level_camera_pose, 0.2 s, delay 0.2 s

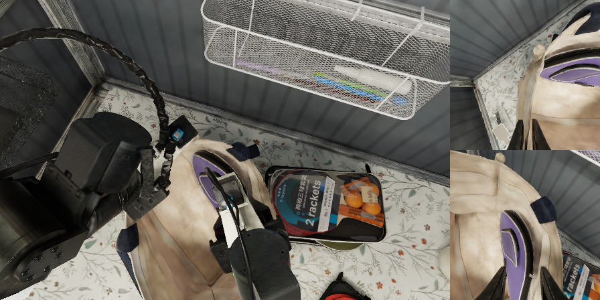R 35 461 105, -15 56 81, 93 -21 31, 37. L -102 435 167, 21 77 60, 64 35 -68, 8. Camera 779, 2 92 40, 100 -3 0
R509615276485556581593479531037 L474609292521577560564535432008

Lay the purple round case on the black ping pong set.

R509619280492554583593475526036 L474609292521578560564535432000
